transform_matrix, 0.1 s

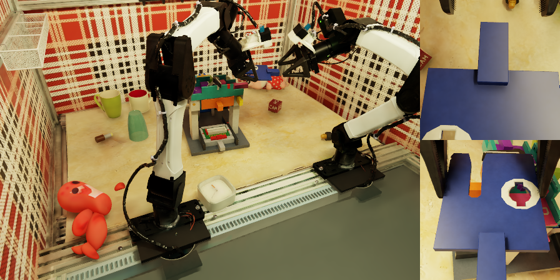R 199 -162 303, 38 81 -45, 93 -30 22, 54. L 236 -66 295, -6 -69 -72, -93 31 -22, 81. Camera -517 394 640, 75 -32 -58, -39 -92 0
right matrix: -0.046 0.926 0.375 0.199 0.498 -0.304 0.812 -0.162 0.866 0.224 -0.448 0.303; gripper: 0.054
left matrix: -0.374 -0.925 -0.059 0.236 -0.655 0.309 -0.689 -0.066 0.656 -0.219 -0.722 0.295; gripper: 0.081

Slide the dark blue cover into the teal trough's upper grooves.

right matrix: -0.044 0.924 0.380 0.205 0.497 -0.310 0.810 -0.154 0.867 0.225 -0.446 0.294
left matrix: -0.374 -0.925 -0.059 0.236 -0.655 0.309 -0.690 -0.066 0.657 -0.219 -0.722 0.295; gripper: 0.040
